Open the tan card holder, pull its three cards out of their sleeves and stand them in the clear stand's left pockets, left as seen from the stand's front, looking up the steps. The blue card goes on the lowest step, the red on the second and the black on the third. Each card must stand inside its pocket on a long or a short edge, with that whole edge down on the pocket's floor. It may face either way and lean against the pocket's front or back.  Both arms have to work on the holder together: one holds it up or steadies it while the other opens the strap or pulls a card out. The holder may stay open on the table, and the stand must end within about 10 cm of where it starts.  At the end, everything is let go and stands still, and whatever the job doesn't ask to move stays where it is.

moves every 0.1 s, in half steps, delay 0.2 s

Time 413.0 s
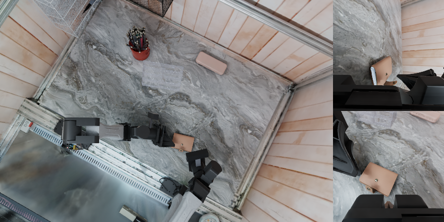C583 R531789234486572568598501519000 L507788247593537493535409477049

L500522496
L500522496
L504522496
L504520496500502504500
L506518498
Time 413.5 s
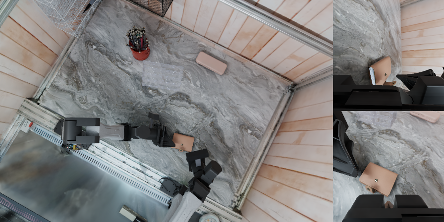C583 R531789234486572568598501519000 L508788246593537492534409477049

L506518498
L504518498
L498518498
L496520498500500506500
L494520498500500506500
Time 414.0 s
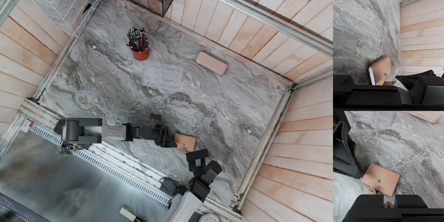C583 R531789234486572568598501519000 L510788246593536492533408478049

L494520498500500506500
L494520500500500506500
L494518498500500506500
L494518498500500506500
L494518498502502506500
L494518498502502506500
L494512500
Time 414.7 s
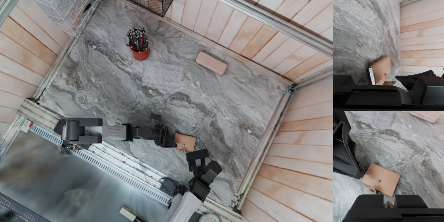C583 R531789234486572568598501519000 L510788246593536492534408478049

L498496502
L502488502
L502488502
L504488502
L506486502
L508486502
L510486500
L510486500
